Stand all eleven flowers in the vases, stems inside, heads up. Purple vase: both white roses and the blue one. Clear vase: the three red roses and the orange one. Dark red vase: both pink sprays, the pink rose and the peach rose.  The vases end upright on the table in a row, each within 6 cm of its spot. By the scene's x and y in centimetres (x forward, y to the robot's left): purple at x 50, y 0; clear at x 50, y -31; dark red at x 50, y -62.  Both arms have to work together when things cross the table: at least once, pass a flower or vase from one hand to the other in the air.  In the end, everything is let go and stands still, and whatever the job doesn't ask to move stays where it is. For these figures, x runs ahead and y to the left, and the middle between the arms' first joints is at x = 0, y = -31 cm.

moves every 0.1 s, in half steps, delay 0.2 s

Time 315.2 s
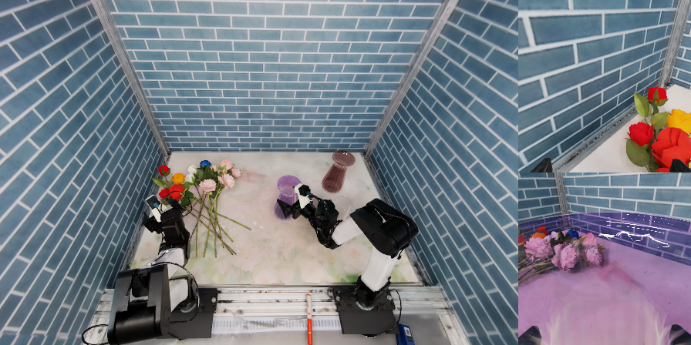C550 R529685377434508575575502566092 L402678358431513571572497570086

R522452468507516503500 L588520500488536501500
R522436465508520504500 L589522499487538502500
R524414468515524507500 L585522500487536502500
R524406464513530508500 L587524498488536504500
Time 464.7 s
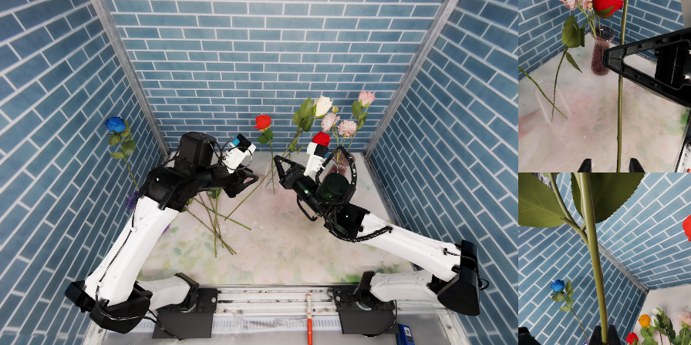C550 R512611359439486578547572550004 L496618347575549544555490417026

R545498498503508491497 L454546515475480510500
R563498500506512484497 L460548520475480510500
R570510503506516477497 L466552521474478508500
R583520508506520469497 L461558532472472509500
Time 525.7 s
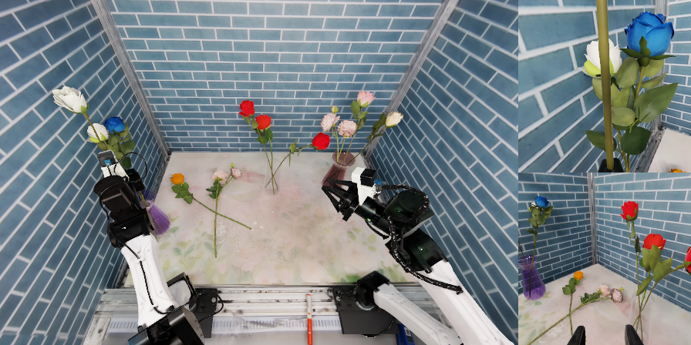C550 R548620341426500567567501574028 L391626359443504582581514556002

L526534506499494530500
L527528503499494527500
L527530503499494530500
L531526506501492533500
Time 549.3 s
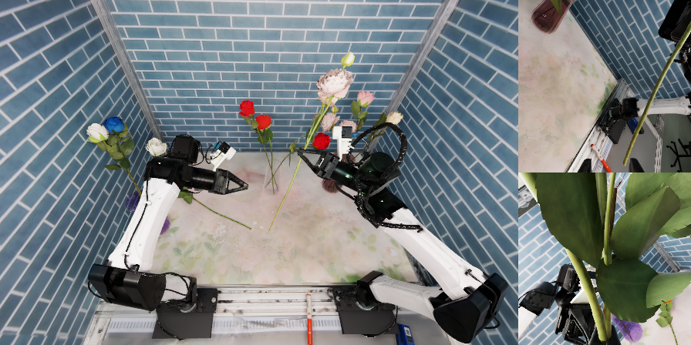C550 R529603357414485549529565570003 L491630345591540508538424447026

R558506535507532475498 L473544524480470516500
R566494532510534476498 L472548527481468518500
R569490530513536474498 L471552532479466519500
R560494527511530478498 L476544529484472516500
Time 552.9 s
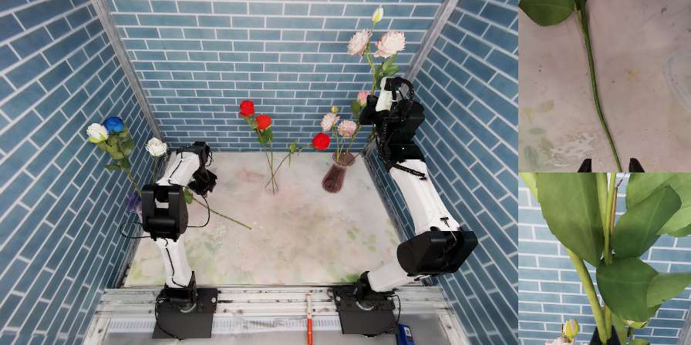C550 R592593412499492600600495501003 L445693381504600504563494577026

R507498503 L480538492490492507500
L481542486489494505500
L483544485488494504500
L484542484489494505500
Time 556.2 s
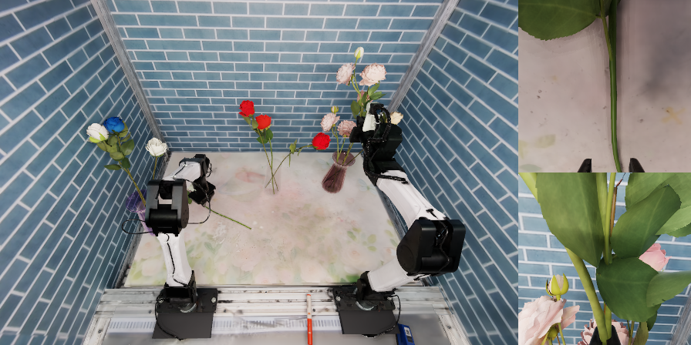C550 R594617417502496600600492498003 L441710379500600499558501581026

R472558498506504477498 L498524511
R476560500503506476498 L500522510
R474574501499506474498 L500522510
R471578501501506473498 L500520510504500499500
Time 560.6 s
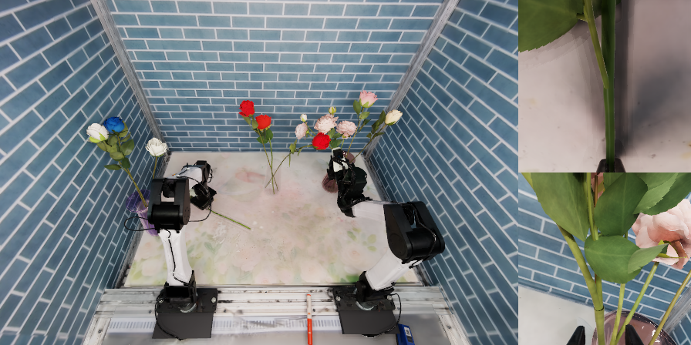C550 R583660409500500600593463500028 L440717379501600498558501581004

R499492440498500504500 L508402497508504502498
R500502434493502507500 L513404491511508505498
R502512416488500511500 L518392495516512506498
R501506438492500510500 L516404501516510506498
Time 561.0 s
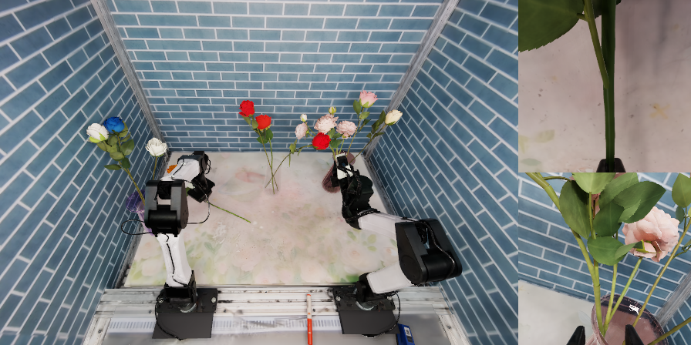C550 R583658398500499600593464500028 L440705380501600500558499581004

R505514441489500515500 L522412504522514507498
R504530436480500521500 L525424505526518509498
R504540422475498524500 L529424504530522511498
R505536416475498527500 L534422503534524513498
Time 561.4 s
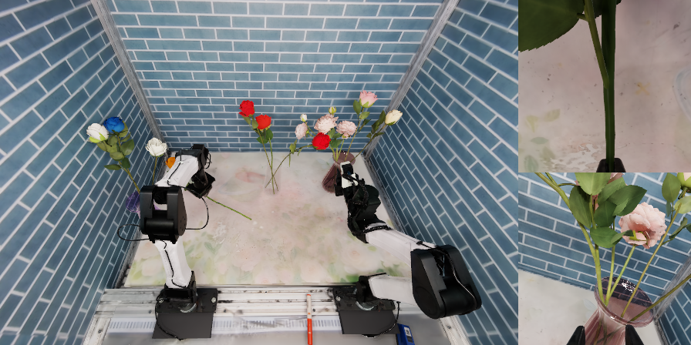C550 R583657387499502600594467501028 L443694380500600507561494579004

R505548416469496529500 L533422509538524513498
R502558426465496527500 L528430512536522514498
R501566424462494529500 L529428517538522513498
R500572422460494530500 L531424517541524513498
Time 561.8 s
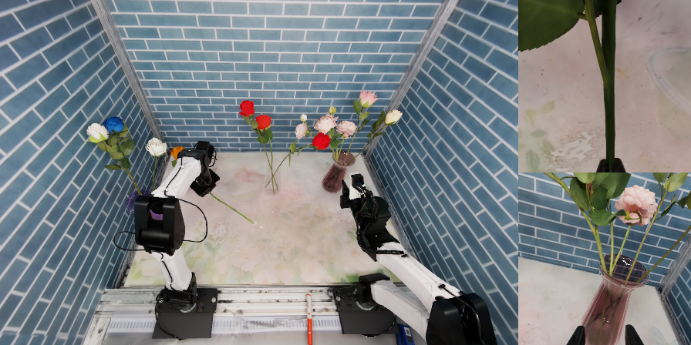C550 R585658373498509600598478503028 L448685379498598520569487571004

R500572427461492527500 L530428518540522511498
R499566435464494525500 L534418518544524514498
R498562441467494523500 L539410521549526515498
R494552460473494517500 L544402521554530514498
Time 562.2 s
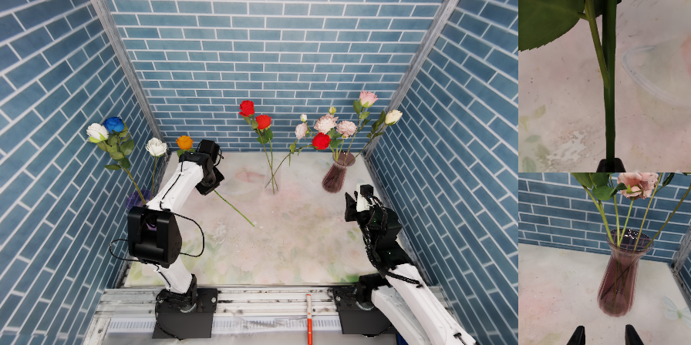C550 R586662361494519598599491507028 L453677379496594534577481561004

R496536476482496513500 L546394521556532514498
R493528490487496509500 L544388525559530515498
R492514496493498507500 L547388526559530515498
R496506498496498505500 L549388525559530515498
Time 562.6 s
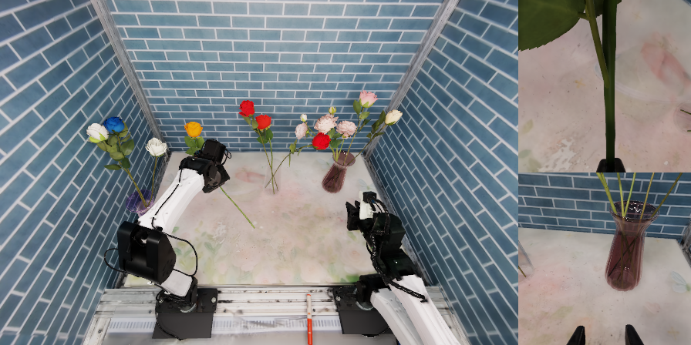C550 R586667355492529595600498509028 L460666380498585552586475544004

R497504499 L549386525561530514498
L549382525561530514498
L550378523562530513498
L551374521561530511498
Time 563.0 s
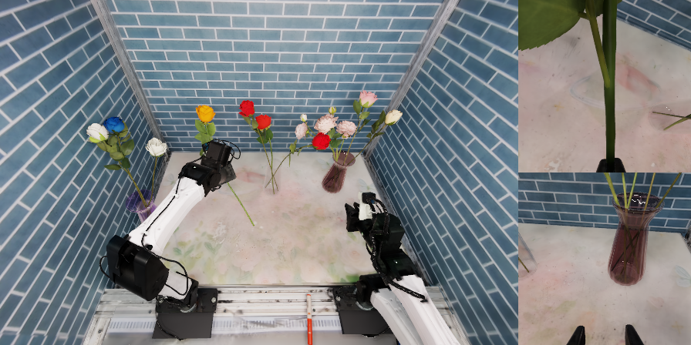C550 R585669355490531595599500510028 L469654381504570571594473522004

L551372518563530510498
L553370517563530510498
L554368514565530509498
L555364513565532509498
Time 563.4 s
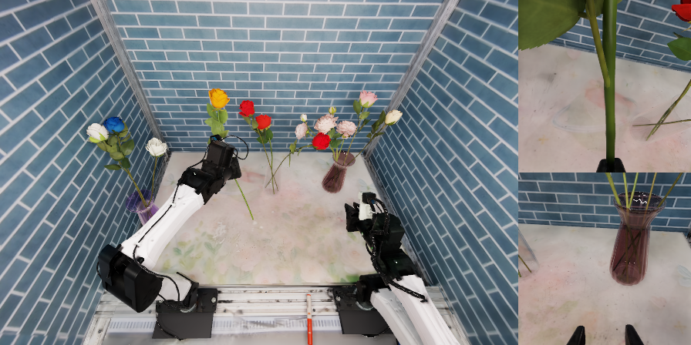C550 R585669354490531595599501511028 L475644383511556582597476503004

L556362510566532508498
L558358506566534508498
L562356501565534506498
L563354496567536505498
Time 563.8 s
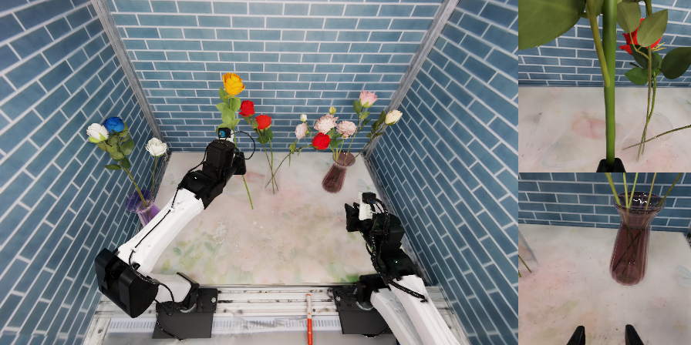C550 R585669355490531595599501511028 L482632385520538590598484485004

L563352493567536505498
L564352494567536505498
L566352493567538505498
L575362509564536504498
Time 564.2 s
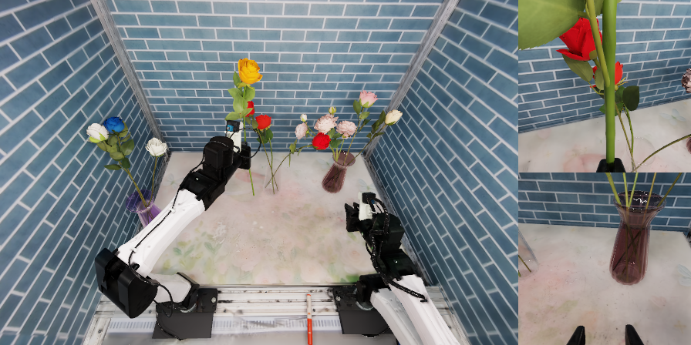C550 R585669355490531594599501511028 L490620386533520592594495467004

L580366520562534501498
L566382518552526498498
L555402520544520496498
L545412520537514494498
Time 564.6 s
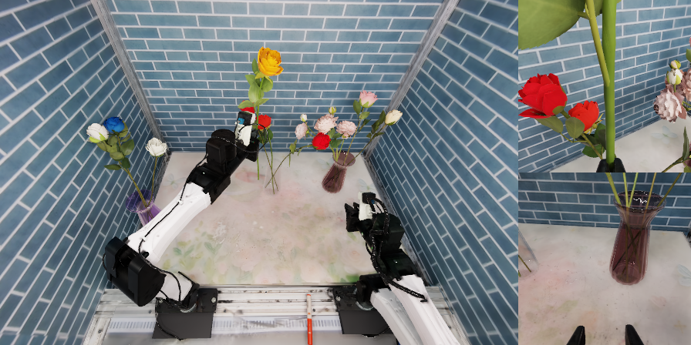C550 R585669355490531594599501511028 L500611391547505588588508453004

L542418522534512493498
L535426519530510491498
L526430509526508492498
L521428502526506492498
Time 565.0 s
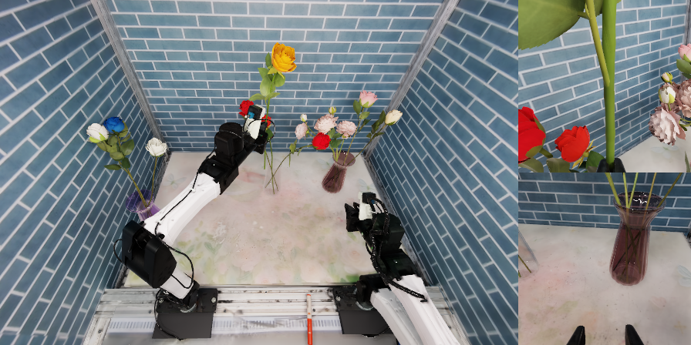C550 R585669355490531595599501511028 L507609398552499585585514449004

L517426500525506490498
L516430501525504490498
L516436501522504490498
L516438501520504491498
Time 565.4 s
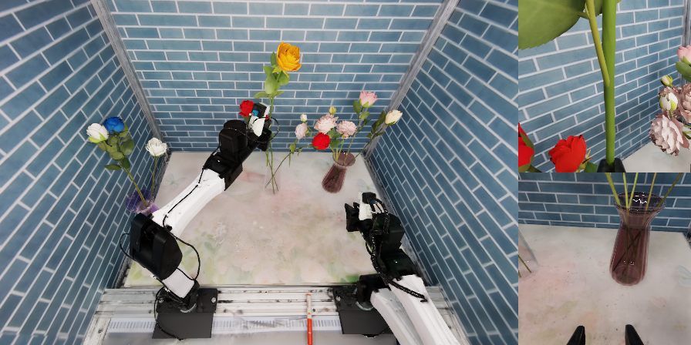C550 R585669355490531595599501511028 L509608400553497585584514448004

L516438501520504491498
L514436500520504491498
L511436495520504491498
L509436492520504491498
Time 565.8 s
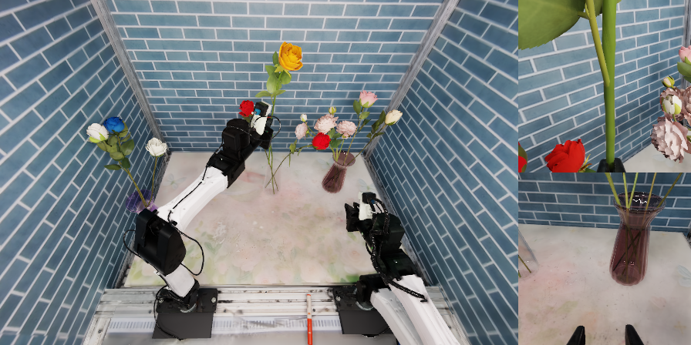C550 R585669355490531595599501511028 L511609403553497585584514448004

L506434488520504491498
L506432488520504491498
L506432488520504491498
L506434488520504491498
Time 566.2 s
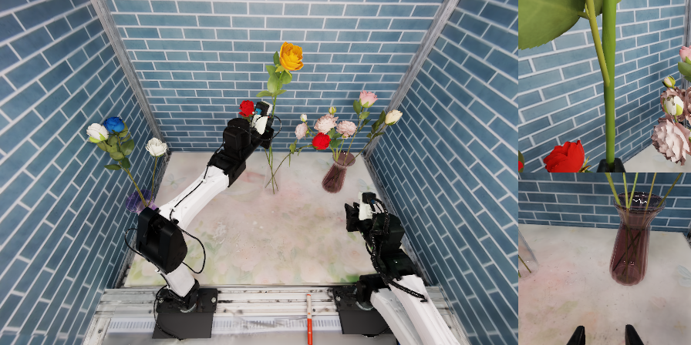C550 R585669355490531595599501511028 L511609404553497585584514448004

L506444488519502492498
L505464489514502495498
L504482492506502498498
L502492496
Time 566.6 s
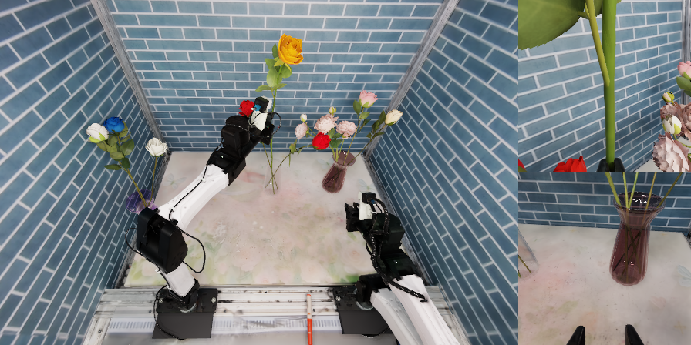C550 R585669355490531595599501511028 L512602403554489584584515448004

hold
hold
L502504499
L502506499
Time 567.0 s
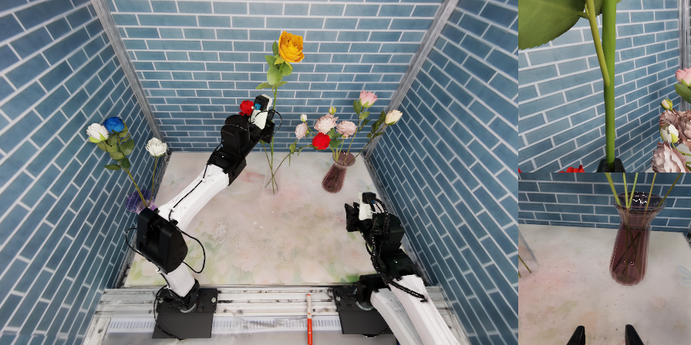C550 R585669355490531595599501511028 L512600402554487583584516448004

L500504500
L500506500
L498504501
L498504501
L498504501
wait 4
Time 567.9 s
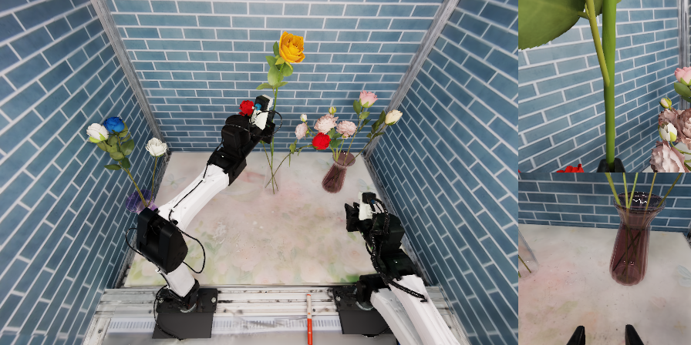C550 R585669355490531595599501511028 L512601402554488583584516448004

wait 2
L503516505497500499498
L508534512493500500498
L514562520490500502498
L518590529486500505498
L517586525488500504498
L516594523491500504498
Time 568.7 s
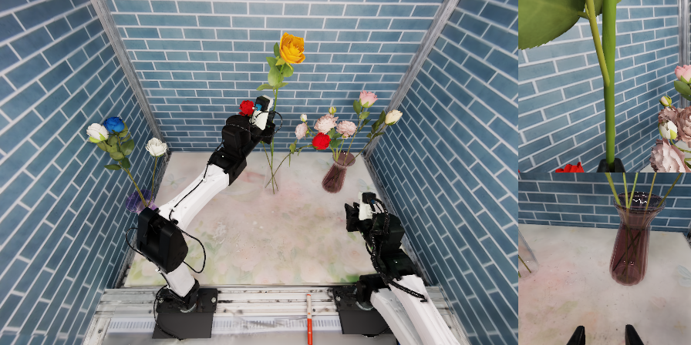C550 R585669355490531595599501511028 L513603403554489583584516447004

L514588517499500503498
L512590506508500502498
L512598499516500501498
L509594489520500501498
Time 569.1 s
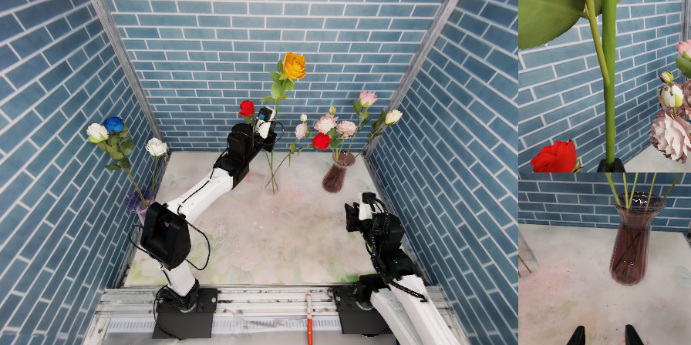C550 R585669355490531595599501511028 L514616406555495584583516447004

L505584482526498502498
L503548483523498498498
L501544484523498498498
L499550488522496497498
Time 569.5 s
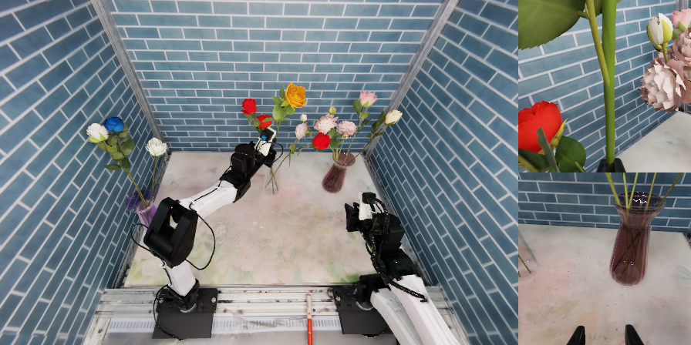C550 R585669355490531595599501511028 L516634404556494583582521446004

L497548492516496499498
L499564496512496499498
L498560494512496499498
L497546492512498499498
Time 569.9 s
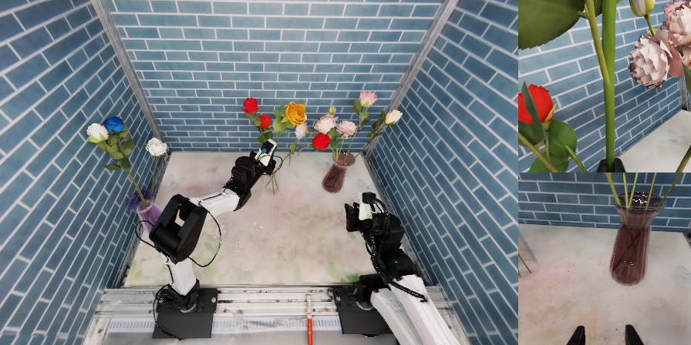C550 R585669355490531595599501511028 L516642403556489582581525448004

L498552494508498502498
L498544497507498500498
L498548497506498501498
L498544497
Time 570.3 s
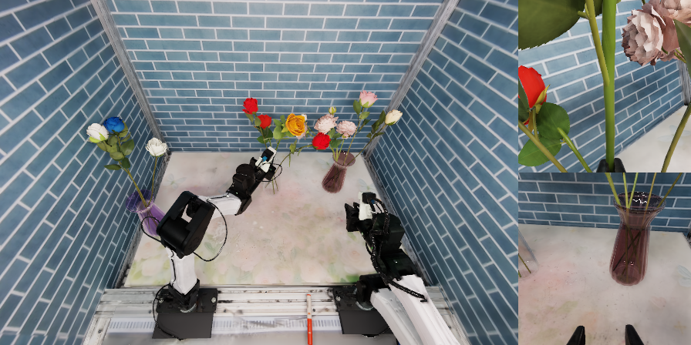C550 R585669355490531595599501511028 L517649403556486582582527449004

L497542495
L497536495
L497538495
L498540497499498503498
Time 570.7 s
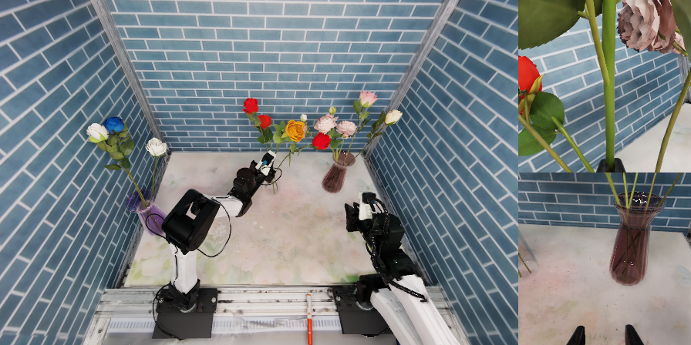C550 R585669355490531595599501511028 L517653403556485582582529450004

L497542495
L497540495
L497540495497498502498
L497536495
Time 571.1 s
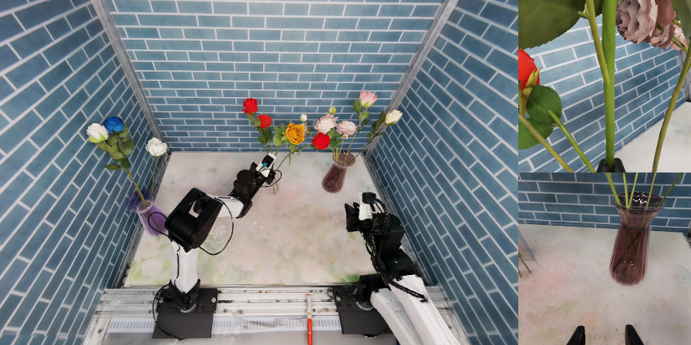C550 R585669355490531595599501511028 L517655403556485582582529450004

L497530495
L497526495
L497526495
L497526495
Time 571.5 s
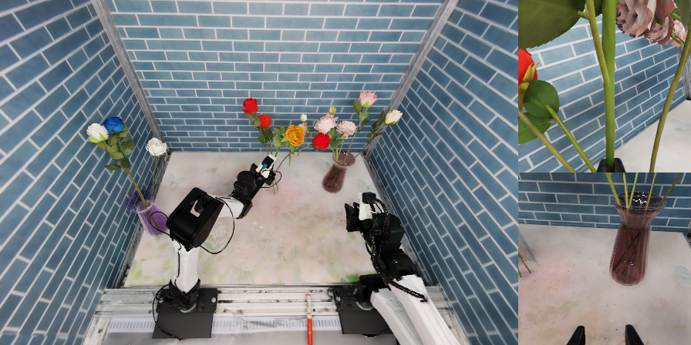C550 R585669355490531595599501511028 L517657403556485582581529450004

L497528495
L497524495
L498514497
hold
hold
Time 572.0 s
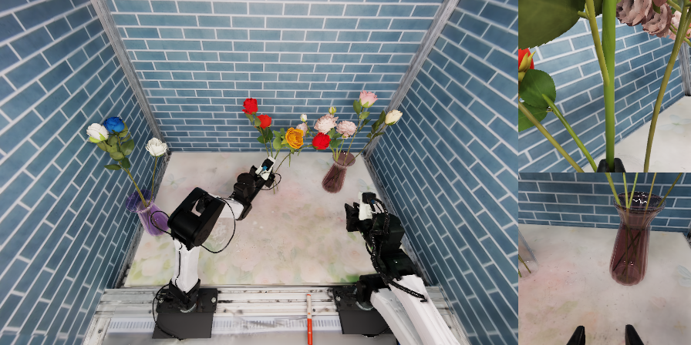C550 R585669355490531595599501511028 L517660403556486582581529450004

hold
hold
L500502500498500501540
L500502500498500501540
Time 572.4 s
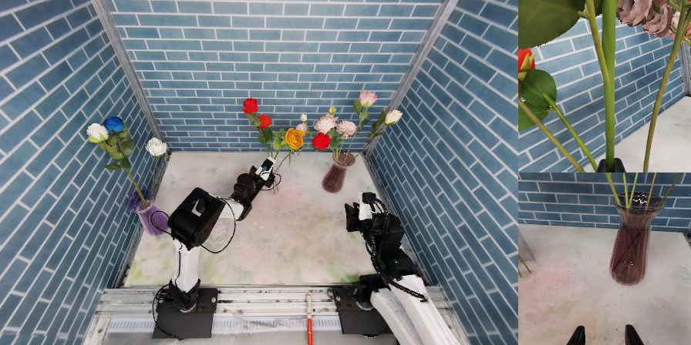C550 R585669355490531595599501511028 L516660403555486582582529450004

L500502500498500501540
L500502500498500501540
L500502500498500501540
L500502500498500501525
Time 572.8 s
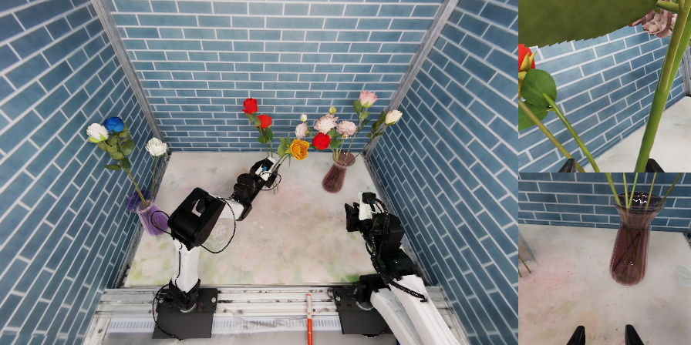C550 R585669355490531595599501511028 L516660402555486582582529450059

L500502500498500501508
hold
hold
hold
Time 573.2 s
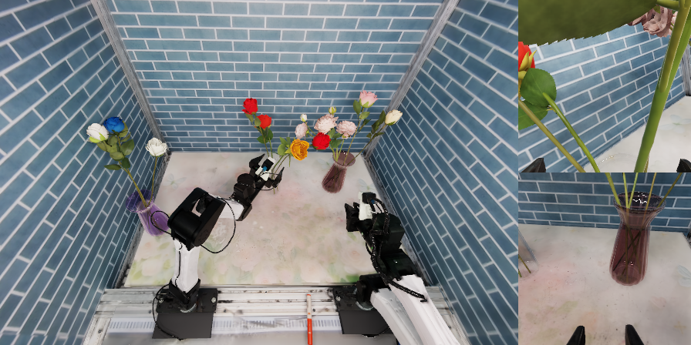C550 R585669355490531595599501511028 L516660403555486582582529450092

hold
L486496480
L473494461498500501500
L456484440498498501500
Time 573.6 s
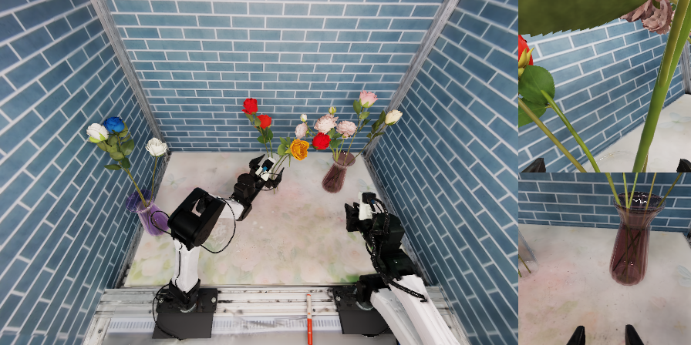C550 R585669355490531595599501511028 L516661402555488582581529450092

L448460432503496498500
L442454431505494497500
L457466452505494497500
L449480462502484496500
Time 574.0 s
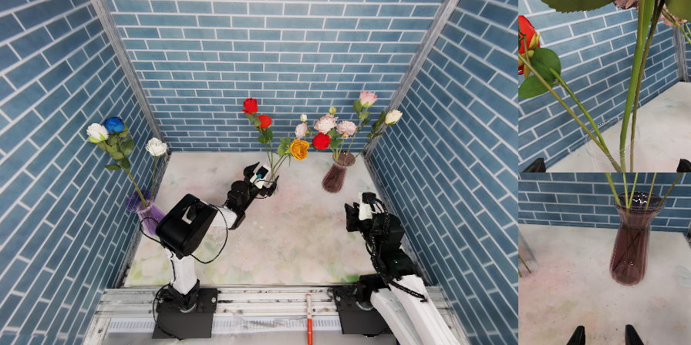C550 R585669355490531595599501511028 L510663393555493583581529449092

L438490467500474493500
L431494463500470493500
L421486467504464488500
L413482470506458484500
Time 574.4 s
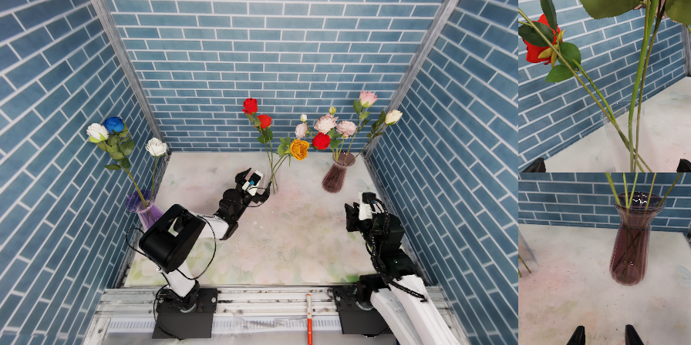C550 R585669355490531595599501511028 L501664385548495587584529455092

L426478478507462483500
L422476479508460480500
L416474478510456479500
L424476478508462480500
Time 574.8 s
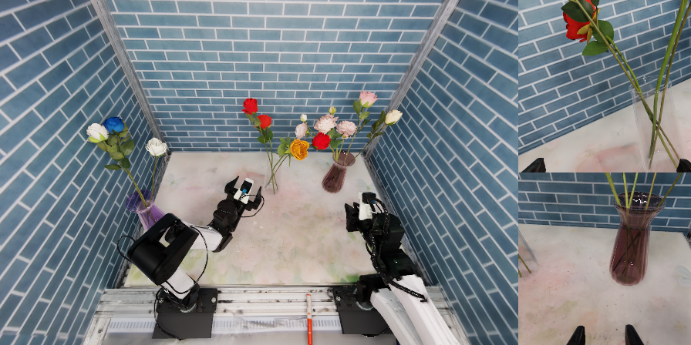C550 R585669355490531595599501511028 L490667380532496595591528470092

L420478475508458480500
L416478473508456480500
L427482475508462480500
L420484473508460480500
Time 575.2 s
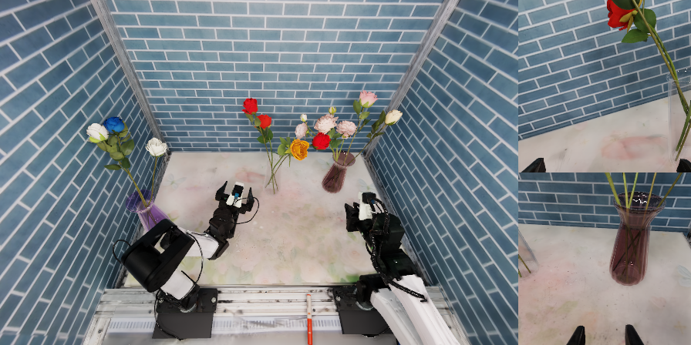C550 R585669355490531595599501511028 L479668376513495599596524489092

L415488472508456480500
L426488474506462481500
L422488472508460480500
L417490468508458480500
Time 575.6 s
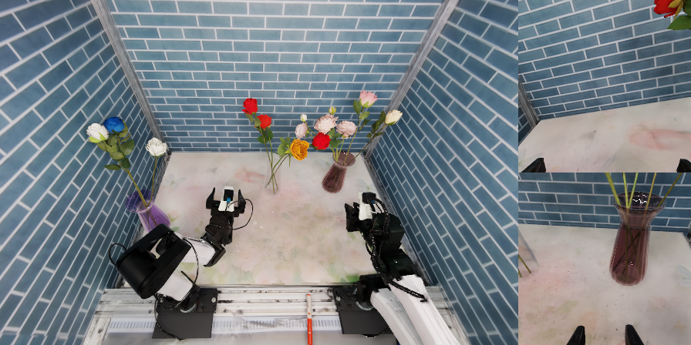C550 R585669355490531595599501511028 L466670371490496599597520510092

L426494471506464481500
L422494469506460481500
L417496468506458481500
L426502471504462485500
